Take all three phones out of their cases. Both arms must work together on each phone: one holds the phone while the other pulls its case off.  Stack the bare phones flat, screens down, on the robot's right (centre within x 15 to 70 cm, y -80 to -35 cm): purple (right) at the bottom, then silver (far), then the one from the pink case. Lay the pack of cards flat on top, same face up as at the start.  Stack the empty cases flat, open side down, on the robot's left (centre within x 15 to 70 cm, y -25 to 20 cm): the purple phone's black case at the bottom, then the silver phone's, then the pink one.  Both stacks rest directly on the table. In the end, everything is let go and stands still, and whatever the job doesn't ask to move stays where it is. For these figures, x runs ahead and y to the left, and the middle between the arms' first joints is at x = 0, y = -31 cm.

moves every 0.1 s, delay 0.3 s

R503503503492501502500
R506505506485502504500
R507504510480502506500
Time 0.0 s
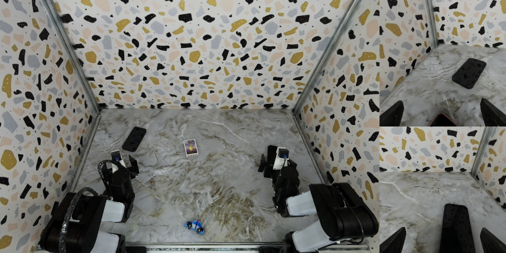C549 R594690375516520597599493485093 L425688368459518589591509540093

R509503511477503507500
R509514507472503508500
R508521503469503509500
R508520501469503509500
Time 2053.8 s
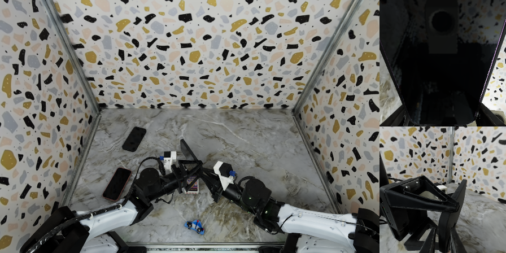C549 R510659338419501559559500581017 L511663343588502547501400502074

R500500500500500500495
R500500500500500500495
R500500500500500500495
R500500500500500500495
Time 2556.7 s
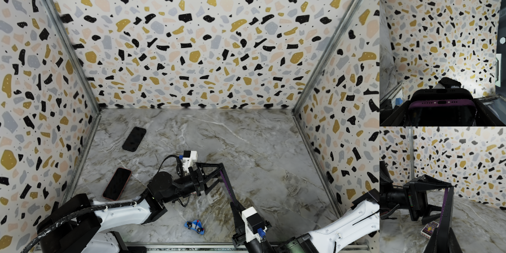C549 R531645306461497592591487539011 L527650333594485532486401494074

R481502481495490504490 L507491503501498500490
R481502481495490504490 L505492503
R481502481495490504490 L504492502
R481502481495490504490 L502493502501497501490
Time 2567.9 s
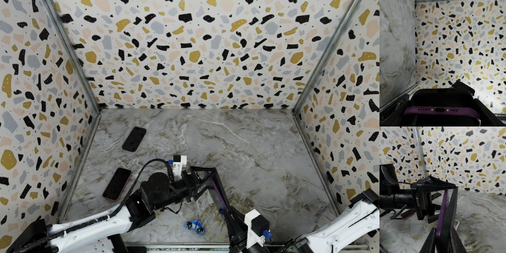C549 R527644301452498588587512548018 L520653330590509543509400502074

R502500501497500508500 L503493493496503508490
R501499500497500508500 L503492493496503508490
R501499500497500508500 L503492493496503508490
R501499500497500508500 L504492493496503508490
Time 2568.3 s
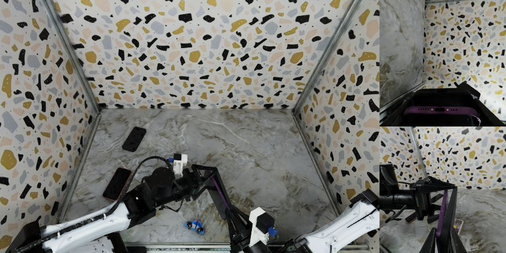C549 R528644301453497588586522546018 L520653331588519543518402507074

R501501500499500505500 L504493492497504506490
R500503500 L506495492498505503490
R499503499 L506495491498505501490
R499503499502500498500 L508493490499506499490
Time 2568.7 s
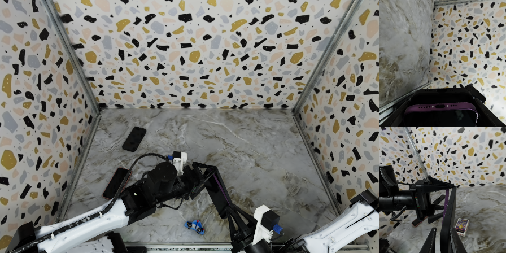C549 R529643302453497588583534545018 L519653331585528544526404510074

R499502499502500498500 L508492490499506499490
R499502499502500498500 L508492490499506499490
R499502499502500497500 L507492492499505498490
R499503499502500497500 L506493492500505498490
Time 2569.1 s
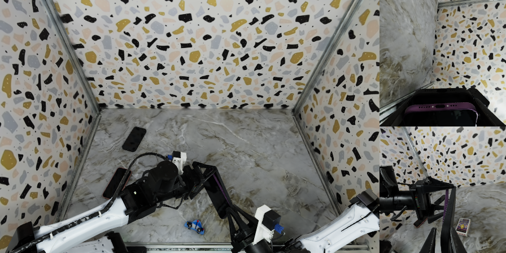C549 R529643302453496588582536545018 L518653332584531544529405512074

R498503499502499497500 L506493493500504497490
R498503499 L506493493500504497490
R499502500 L504493496500503497490
L501494499
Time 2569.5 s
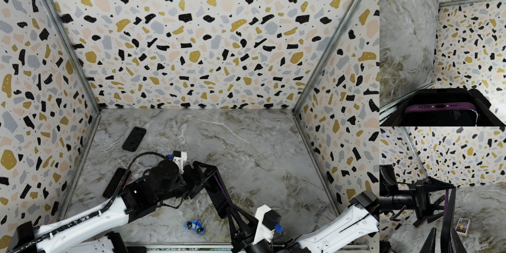C549 R529643302454496589582535545018 L519653331584532543530405512074

L500494501
L499495502
L499495502
L499496502
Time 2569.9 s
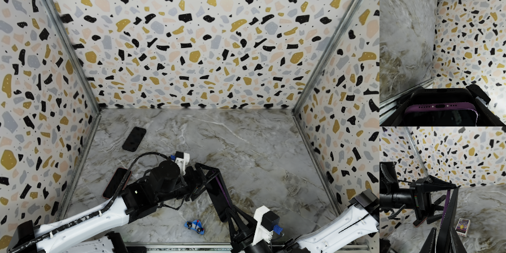C549 R528643301453496588582533546018 L520653329586532539530405511074

L499497501
L499498501
hold
hold
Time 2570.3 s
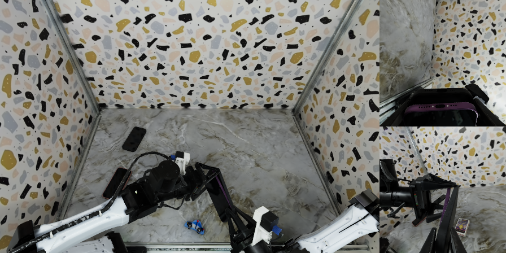C549 R528644301452496588583532546018 L520652329587531539529405511074

hold
hold
R500499500500501501527
R500499500500501501528
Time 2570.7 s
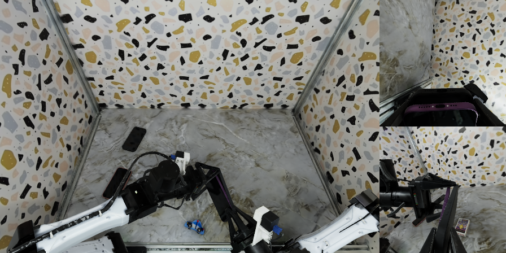C549 R528644301452496588583532546018 L521651329587530539528405511074

R500499500500500501516
hold
hold
hold
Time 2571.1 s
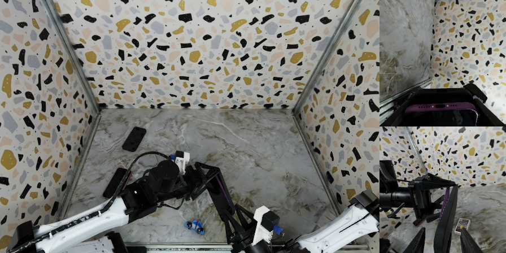C549 R528643301452496588582533546044 L520651329587530540528405511074

hold
hold
hold
hold
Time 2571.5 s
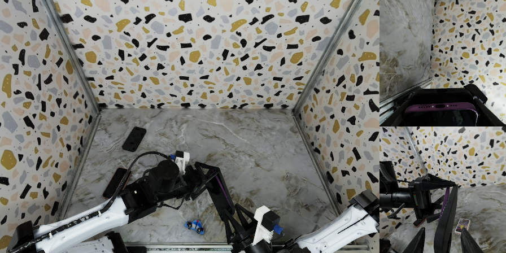C549 R528643301452496588582534546044 L520651329587530540528405511074

hold
L498501504
L496501508
L495501511
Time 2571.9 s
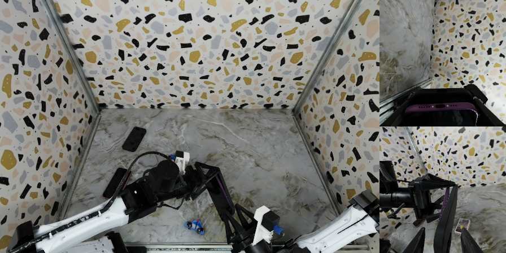C549 R528643301452496588582534546044 L520651329587530540528405511074

L497501509
L499502507500503501490
L501501506500504501490
L502502505500504502490
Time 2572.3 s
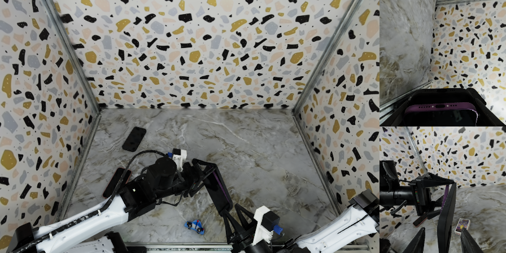C549 R528643301452496588582534546044 L518651333586530542527405512074

L502501505501504501490
L502499505501504501490
L502498505501504501490
L504497503501504501490
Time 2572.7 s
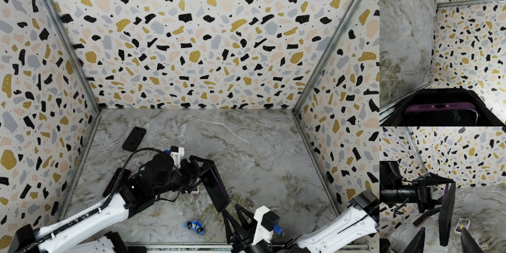C549 R528643301452496588582533546044 L516652336585530542527405513074

L505497500501504501490
L505497498501503501490
L505499499501503501490
L505499499
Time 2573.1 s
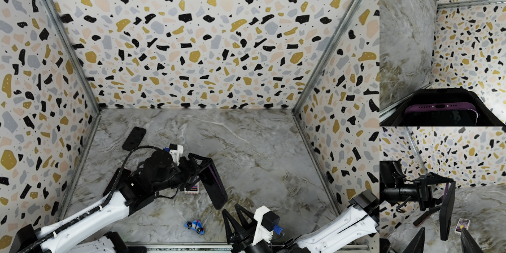C549 R528643301452496588582533546044 L515652338585530542528405513074

L505499499
L504499499
L502500498
L501501498
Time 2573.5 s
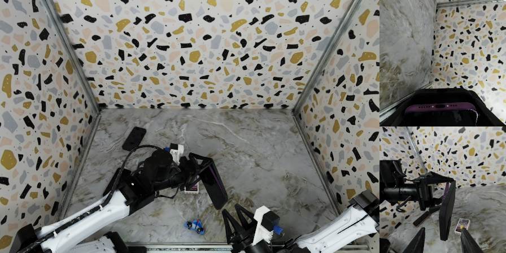C549 R528643301452496588582533546044 L516651338586530541528405512074

L501502499
hold
hold
hold
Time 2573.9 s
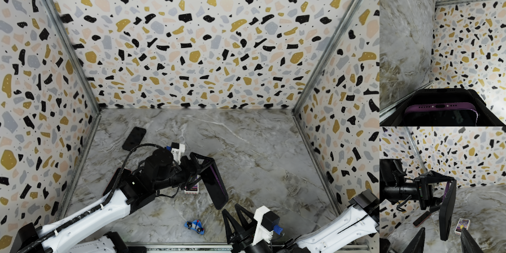C549 R528643301452496588582533546044 L517651338586530540528405510074

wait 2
R504496499502495501500
R509492499504489502500
R513491499504484503500
R513491497503480504500
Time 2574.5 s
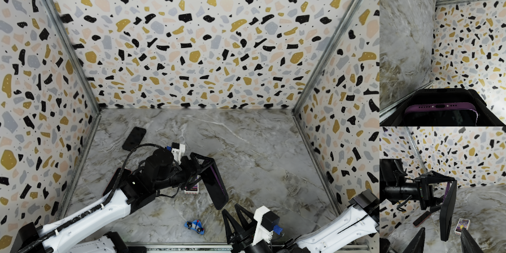C549 R528644301452495588582533547044 L517651338586530540528405511074

R509501494504479502500
R503512490505479498500
R498514489505484496500
R497513489503487496500
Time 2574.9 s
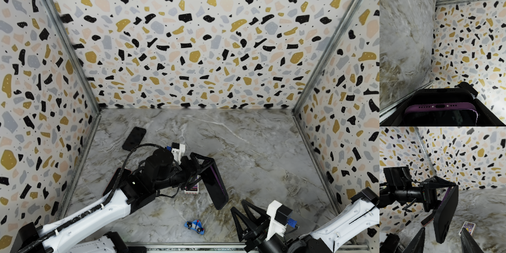C549 R534640303441490580572538558044 L517651338586530540529405511074

R498511491501489497500
R501510494500491498500
R502509496499492499500
R502509495499492500500
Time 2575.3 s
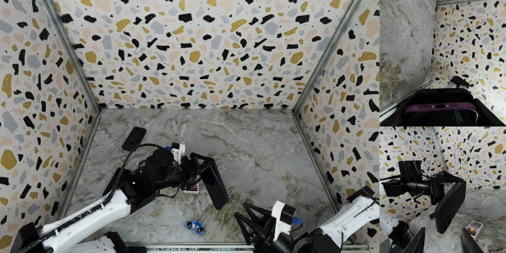C549 R535643300428488569562533571044 L517651338586531540529405511074

R502508495499493500500
R502505497499495501500
R501501499499497501500
R502498500
